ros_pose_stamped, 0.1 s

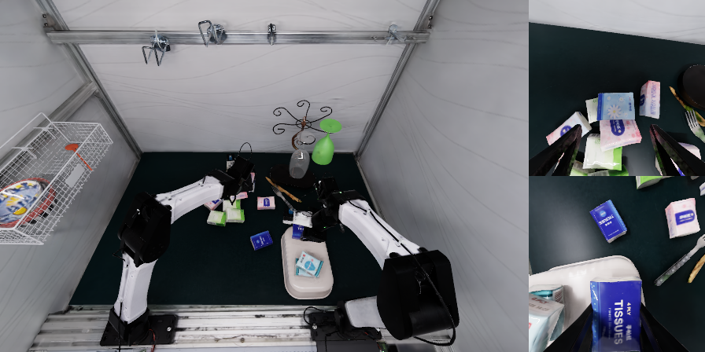R 261 -204 108, 9 38 -92, 98 -18 2, 44. L 486 52 103, 67 10 -74, 15 -99 0, 88. Camera -55 -60 793, 64 -1 -77, -2 -100 0
right_pose: {position: {x: 0.2614, y: -0.2037, z: 0.1083}, orientation: {x: -0.752, y: -0.628, z: -0.160, w: 0.120}}
right_gripper: {position: 0.0437}
left_pose: {position: {x: 0.4856, y: 0.0522, z: 0.1030}, orientation: {x: -0.929, y: -0.071, z: -0.362, w: 0.029}}
left_gripper: {position: 0.0878}

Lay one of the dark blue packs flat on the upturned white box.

right_pose: {position: {x: 0.2600, y: -0.2048, z: 0.0989}, orientation: {x: -0.754, y: -0.624, z: -0.161, w: 0.130}}
right_gripper: {position: 0.0373}
left_pose: {position: {x: 0.4856, y: 0.0524, z: 0.1028}, orientation: {x: -0.929, y: -0.071, z: -0.362, w: 0.029}}
left_gripper: {position: 0.0886}
